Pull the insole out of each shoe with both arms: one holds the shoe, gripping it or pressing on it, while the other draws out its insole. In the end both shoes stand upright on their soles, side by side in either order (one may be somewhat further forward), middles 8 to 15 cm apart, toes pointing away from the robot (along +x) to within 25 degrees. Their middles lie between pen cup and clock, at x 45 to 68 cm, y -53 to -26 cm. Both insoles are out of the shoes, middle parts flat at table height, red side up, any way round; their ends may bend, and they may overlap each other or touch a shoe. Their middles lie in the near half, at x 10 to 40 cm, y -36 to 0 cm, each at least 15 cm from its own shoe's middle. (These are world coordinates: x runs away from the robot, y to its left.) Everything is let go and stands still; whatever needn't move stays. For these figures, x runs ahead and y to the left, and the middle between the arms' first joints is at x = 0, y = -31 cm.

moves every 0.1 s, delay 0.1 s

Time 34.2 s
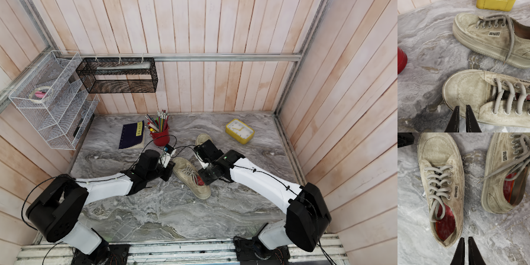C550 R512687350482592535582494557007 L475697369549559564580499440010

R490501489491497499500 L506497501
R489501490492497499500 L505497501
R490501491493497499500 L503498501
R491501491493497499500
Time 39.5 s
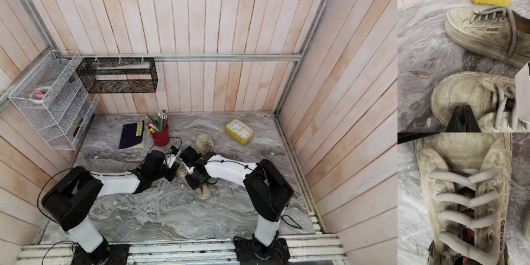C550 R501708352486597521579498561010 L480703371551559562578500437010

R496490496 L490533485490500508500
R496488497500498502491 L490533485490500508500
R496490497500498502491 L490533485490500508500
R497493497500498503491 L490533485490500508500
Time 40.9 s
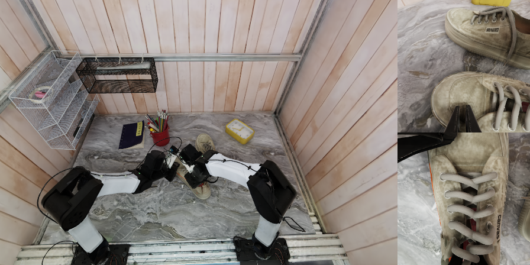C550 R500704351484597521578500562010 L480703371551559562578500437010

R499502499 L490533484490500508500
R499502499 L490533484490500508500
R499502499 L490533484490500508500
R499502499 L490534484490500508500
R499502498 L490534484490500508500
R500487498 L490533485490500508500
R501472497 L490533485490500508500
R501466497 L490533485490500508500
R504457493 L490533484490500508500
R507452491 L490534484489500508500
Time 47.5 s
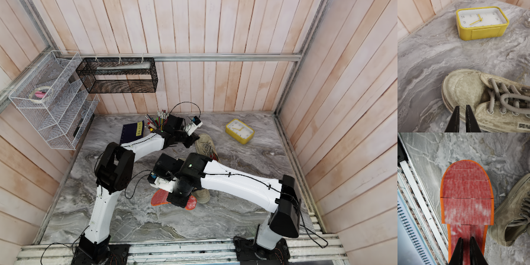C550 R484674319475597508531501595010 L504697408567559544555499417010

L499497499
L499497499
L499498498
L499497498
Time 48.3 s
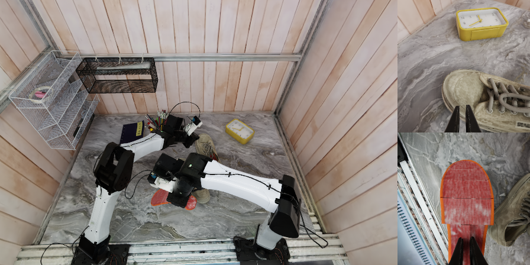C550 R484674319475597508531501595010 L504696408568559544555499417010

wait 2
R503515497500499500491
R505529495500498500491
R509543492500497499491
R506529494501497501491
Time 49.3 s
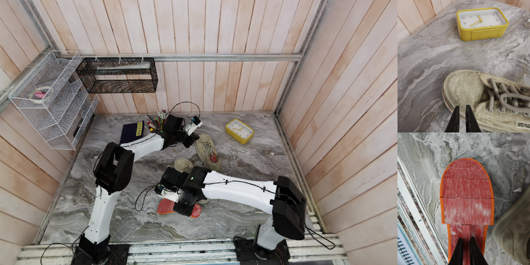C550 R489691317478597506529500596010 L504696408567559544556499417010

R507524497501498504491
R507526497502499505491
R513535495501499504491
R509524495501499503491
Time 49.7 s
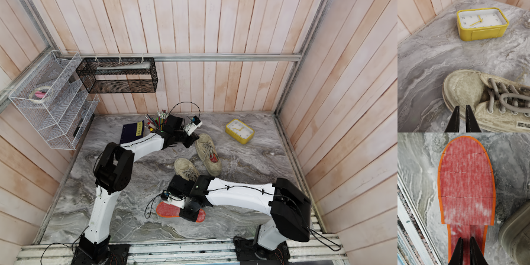C550 R493702315478597506528500596010 L504696408567559544556499417010

R505524498501499504491
R503527498501499505491
R504524497501499504491
R503518497500499503491
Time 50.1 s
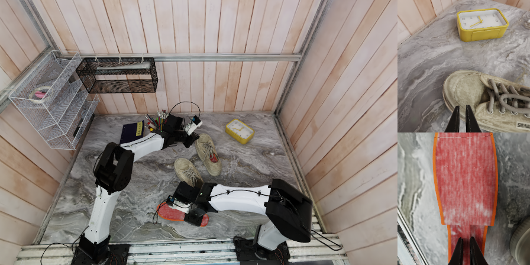C550 R497711314477597507529500596010 L504696408567559545556499417010

R498511499500498503491
R498509498
R502509496
R504507495499499499514
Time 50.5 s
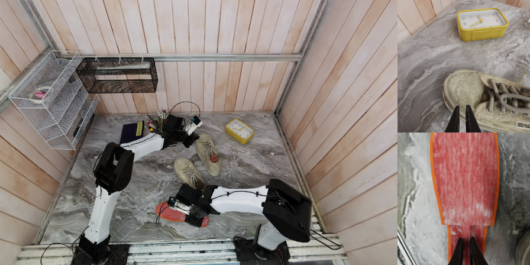C550 R496714315474596508528499596010 L504696408567559545556499417010

R505505495499499499509
R505497495498499499525
R506489494498499498516
R507468496498501498508
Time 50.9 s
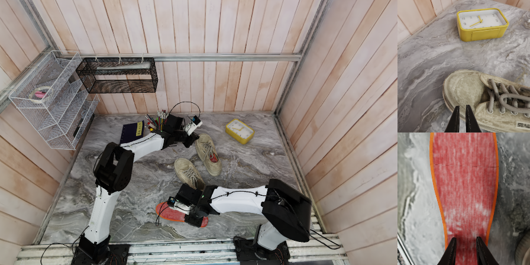C550 R496714315475596508528499596035 L504696408567559545556499417010

R506446498499502499500
R511432505499509500485
R521432510498516498485
R532454517496521495485
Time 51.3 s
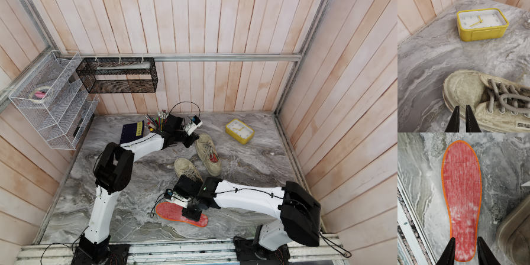C550 R493693319469594511533500594021 L504696408567559545556499417010

R537473522495522493493
R534488520495520492500
R530495524496518494500
R524499529498516496500
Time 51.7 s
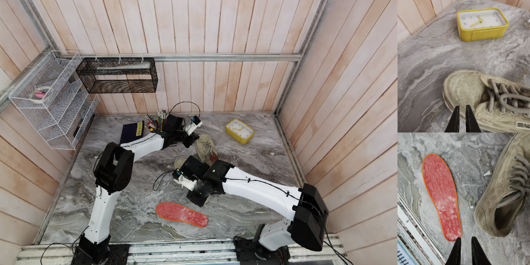C550 R501685328474595515552501585014 L504696408567559545556499417010

R523504536498517496500
R516504525498512497500
R514503526498511498495
R515501529499512498495
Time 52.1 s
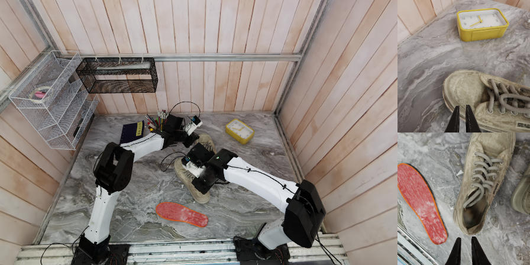C550 R506686338478596517564501577013 L504696408567559545556499417010

R517501537499515499500
R513502526499512498500
R512502526499512499500
R512502529499513499500
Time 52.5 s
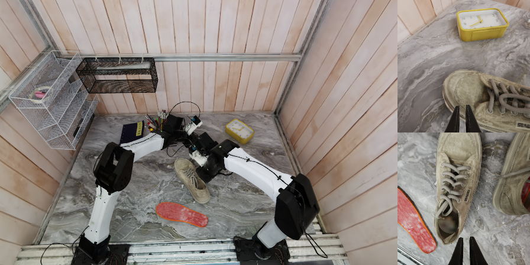C550 R511686349482596519574501567010 L504696408567559545556499417010

R515501538500515499500
R513502528499512499500
R511502526499512500500
R510501525499512500500
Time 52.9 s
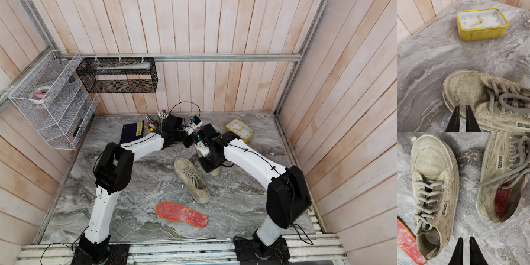C550 R514686360484596521582501557010 L504696408567559545556499417010

R510501527500512500500
R512503524499511499500
R510503518499509499500
R507502515499508499500
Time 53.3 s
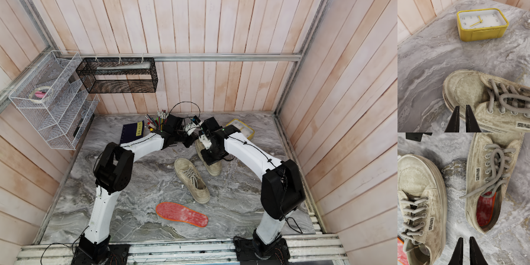C550 R517686368486596523588501548010 L504696408567559545556499417010

R506502512499507499500
R506502509499506498500
R507503507499506498500
R507503506498506498500
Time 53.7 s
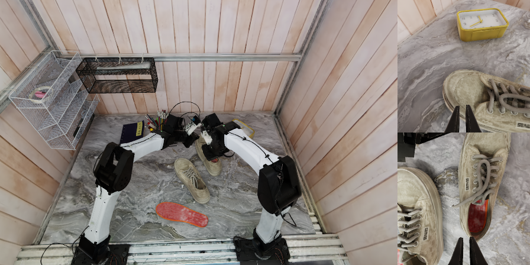C550 R518686373487596525590501543010 L504696408567559545556499417010

R507503506498506498500
R506503506498505498500
R505503502498504498500
R505503499498503498500
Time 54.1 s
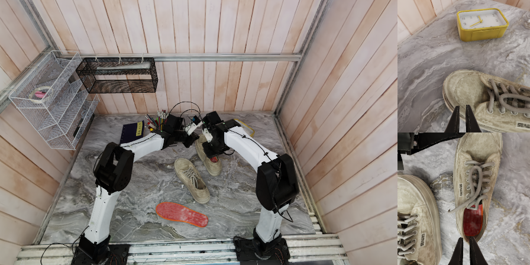C550 R519686376488596525592501540010 L504696408567559545556499417010

R504503498498502498500
R504503497498502498500
R504503497498502498500
R504503497498502498500
R503503498498502498500
R502502498
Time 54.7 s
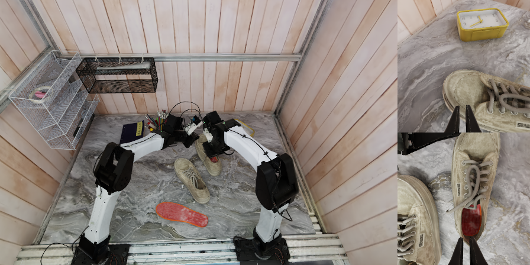C550 R520687376489596524592501538010 L504696408567559545556499417010

R501501499
hold
hold
hold
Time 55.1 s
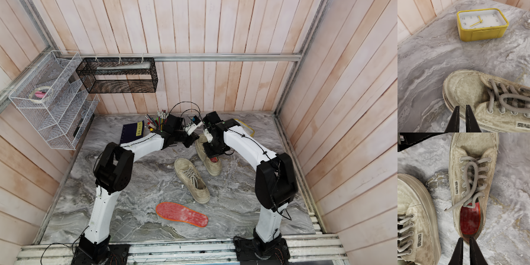C550 R520687376491597524593500537010 L504696408567559545556499417010

hold
R498514504500501501500 L503506501500501500500
R497529508500503501500 L506512502500502500500
R497533509500503501500 L506514502
R497540509 L508524502499503500500
R497540511 L510535502498504501500
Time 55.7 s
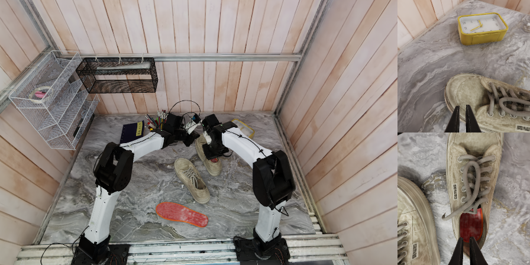C550 R520694377491597522593500536010 L504694409568558546556500417010

R496534514 L508543498495504503500
R496529514 L504546493493503504500
R496519513503501501512 L501544489492503505500
R497513509502500501512 L499542487492503505500
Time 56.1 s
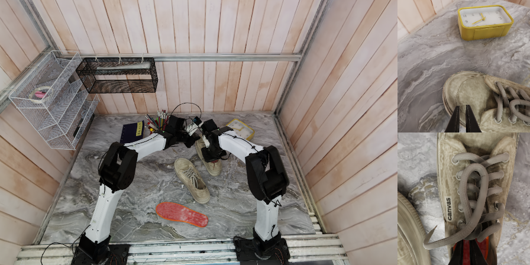C550 R519703380492597522594500535012 L505700410567559544556499417010

R498512507502500501526 L497547485490503506500
R497513506501500501519 L496552483489502507500
R497515507501500501510 L496549484490502507500
R496517508 L497543485491502506500
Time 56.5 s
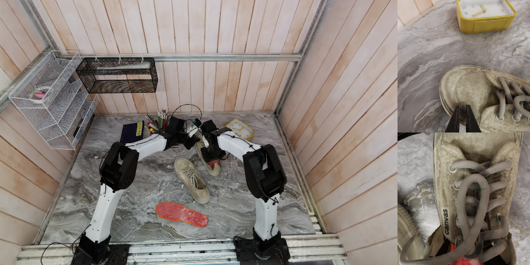C550 R518706382492597523594500534039 L505703409566562542556497417010

R499522501498500500500 L497541486492502506500
R503525494495500499500 L497541486492502506500
R506527487492500497500 L497541486492502506500
R508533480490500496500 L498540486492502505500
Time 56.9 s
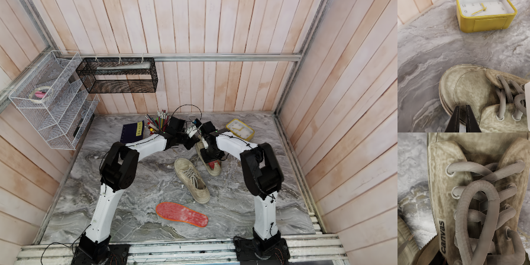C550 R518709383492597523594500534039 L505703409566562542556497417010

R508533480490500496500 L497540486492502505500
R508532480490500496500 L497539486492502505500
R509533480489500496481 L497539487492502505500
R509533480489500496481 L497539487492502505500
R507533479489499497469 L498539486492502505500
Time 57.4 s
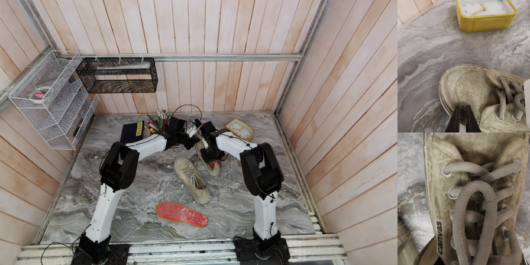C550 R519709383494597523594497534021 L505703409567562542555497417010

R506534477488499498478 L497538487493502506500
R504533477488499498485 L497538487493502506500
R504533477488499498485 L497538487493502506500
R501525484492499500485 L497538487493501506500
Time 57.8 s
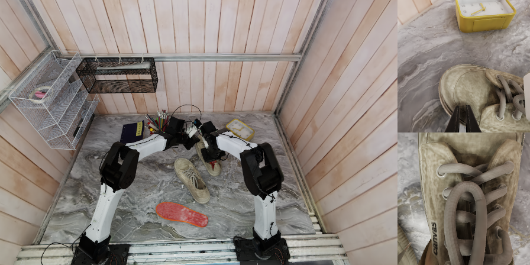C550 R520709384495597524594497533009 L505704409567562541555497416010

R497517490495499502491 L497538487492501506500
R497517490495498502491 L497537487492501506500
R496510492496498502491 L497538487492501506500
R495504494497498502491 L497538487492501506500
R494500495498498503491 L497538487492501506500
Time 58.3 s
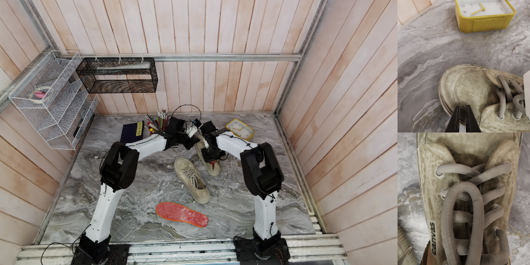C550 R520709384495597524594497533010 L505703409567561541554497416010

R494497496499498503491 L497538487493501506500
R494495497499498503491 L497538487493501506500
R494492498500498503491 L497538487493501506500
R494489500500499504491 L497538487493501507500
R494487501501499504491 L497538487493501507500
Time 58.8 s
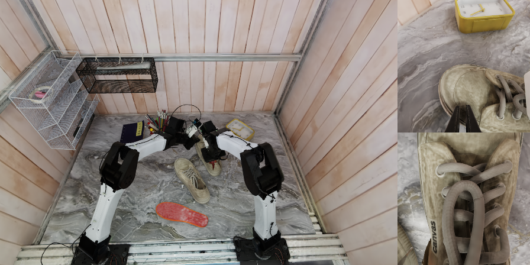C550 R520708383495597523594497533010 L505703409568561541554497416010

R493485502502499504491 L497538487493500507500
R493487501502498504491 L497538487492500507500
R494489501502499503491 L497538487492500507500
R494490501502499503491 L497538487492500506500
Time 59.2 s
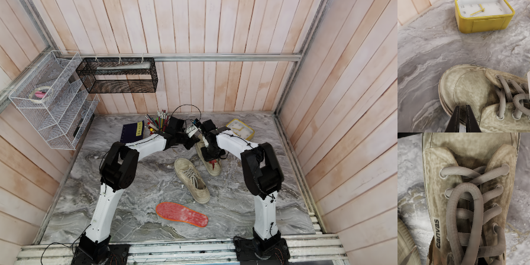C550 R519707384495597523594497533010 L505703409568561541554497416010

R494490501502499504491 L497538487492500506500
R495490502502499504491 L497538487492500507500
R495490502502499504491 L497538487492500507500
R494490501502499503491 L497538487492500507500
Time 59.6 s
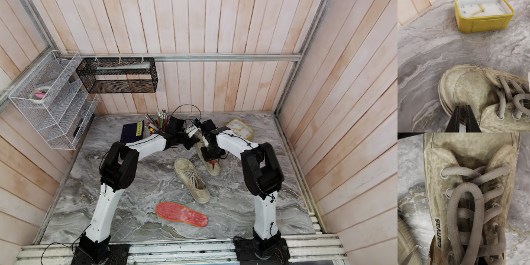C550 R519707383494597522594498533010 L505703409568561541554497416010

R495491502502499503491 L497538487492500507500
R497492502502499502491 L497538487492500507500
R499495502 L497538487492500507500
R499498501 L497538487492500506500
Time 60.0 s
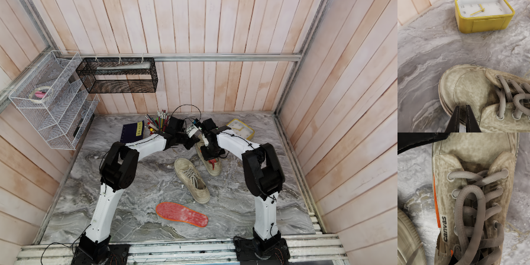C550 R518705384492597524594500533010 L505703409568561541554497416010

L497538487492500507500
L497538487492500507500
L497538487492500507500
R500486499 L497538487492500507500
R500471498 L497538487492500507500
R501465498 L497538487492500507500
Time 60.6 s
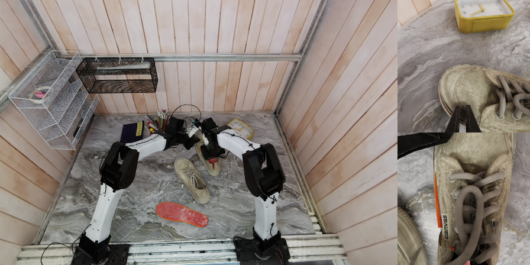C550 R518702384492597523594499533010 L505703409568561541554497416010

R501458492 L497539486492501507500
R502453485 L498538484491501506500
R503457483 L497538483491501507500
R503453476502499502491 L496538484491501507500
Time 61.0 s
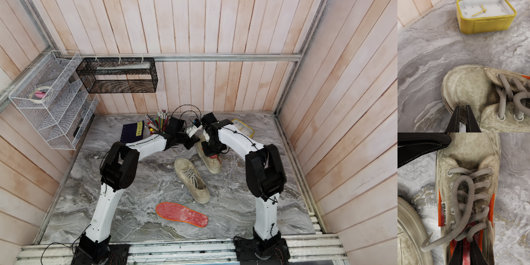C550 R520696383494597522595498533010 L505704410567560542555498416010

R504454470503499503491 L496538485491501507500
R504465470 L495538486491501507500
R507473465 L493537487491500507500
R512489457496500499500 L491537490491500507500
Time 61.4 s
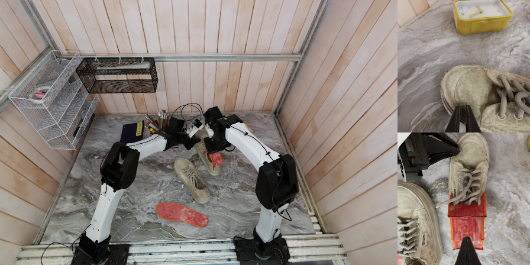C550 R521679377489595529594500534000 L506704409569560541553497415010

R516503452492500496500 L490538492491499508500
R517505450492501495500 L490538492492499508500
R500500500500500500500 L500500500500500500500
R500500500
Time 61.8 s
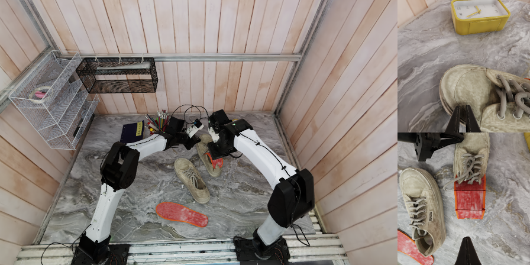C550 R524673365487595529594502535000 L506703409570560539552496415010

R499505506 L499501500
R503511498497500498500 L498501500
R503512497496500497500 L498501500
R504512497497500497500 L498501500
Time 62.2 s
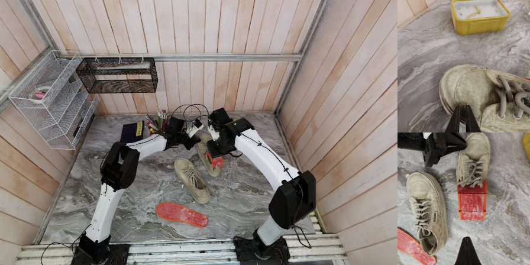C550 R522671368485594532593503536000 L506703409570560539552496415010

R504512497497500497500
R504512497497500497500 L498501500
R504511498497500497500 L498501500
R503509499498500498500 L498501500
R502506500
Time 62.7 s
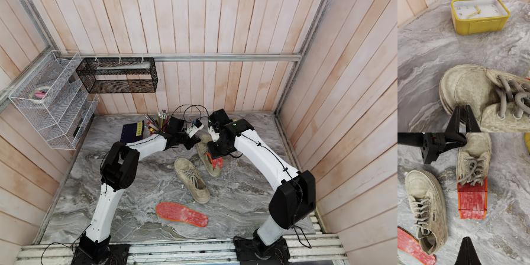C550 R523672367486594530593503536000 L506703409570560539552496415010

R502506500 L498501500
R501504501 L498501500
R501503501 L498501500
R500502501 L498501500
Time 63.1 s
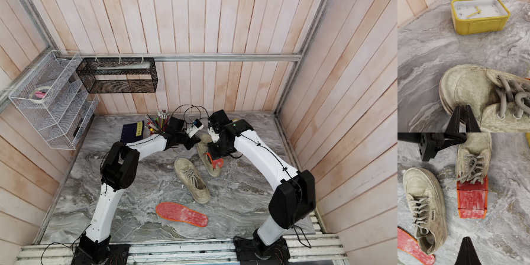C550 R523674366486595529593502536000 L506703409570560539552496415010

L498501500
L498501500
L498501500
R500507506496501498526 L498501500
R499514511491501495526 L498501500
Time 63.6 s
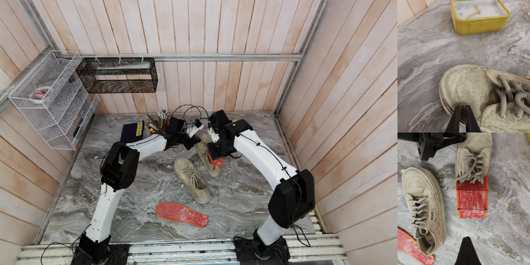C550 R523674367487595529593502536004 L506703409570560539552496415010

R499519516487501494540 L498501500
R499518516486501493528 L498501500
R501515512486500493540 L498501500
R501513509486500494530 L498501500
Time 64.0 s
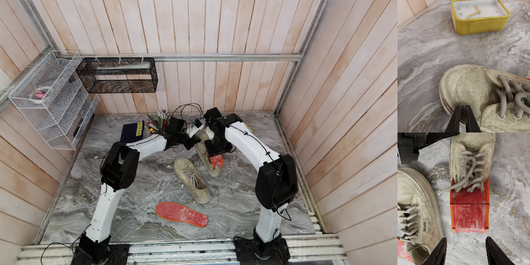C550 R522682373493598517594500534056 L506703409570560539552496415010

R502517504489500495521 L498501500
R502519499492500497507 L498501500
R502517496494500498500 L498501500
R501513496496500499500 L498501500
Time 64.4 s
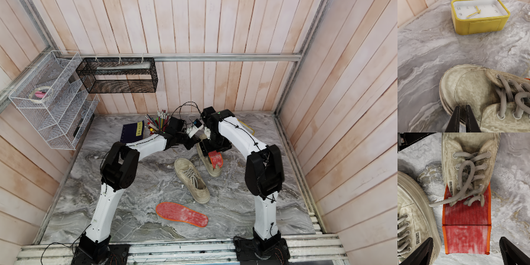C550 R522688377498600508594499534083 L506703409570560539552496415010

R500513498497500499500 L498501500
R500513499 L498501500
R500512499 L498501500
R500512499 L498501500
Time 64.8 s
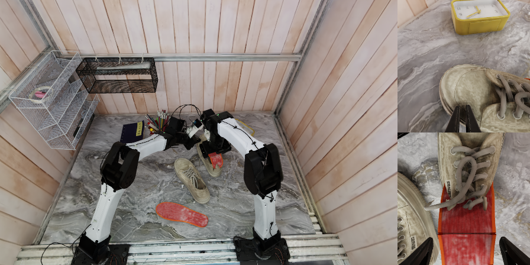C550 R522692377499600506594499534083 L506703409570560539552496415010

R500511499 L498501500
R499511500 L498501500
R499510500 L498501500
R500508499 L498501500
